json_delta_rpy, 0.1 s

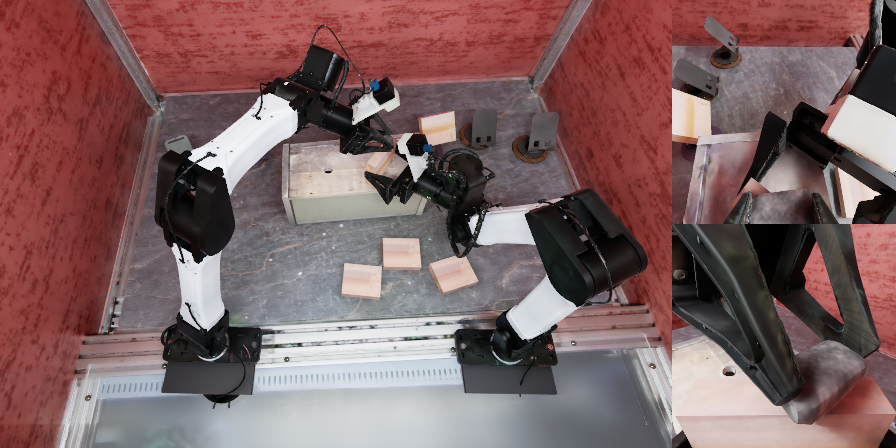R 353 -51 180, 58 81 -8, 82 -58 1, 86. L 365 -52 240, -2 -87 -50, -100 0 5, 35. Camera -138 35 845, 46 2 -89, 1 -100 -1

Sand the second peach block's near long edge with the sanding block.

{"right": {"grip": 0.48}, "left": {"position": {"x": 1.2, "y": -1.1, "z": -1.2}, "grip": 0.00}}
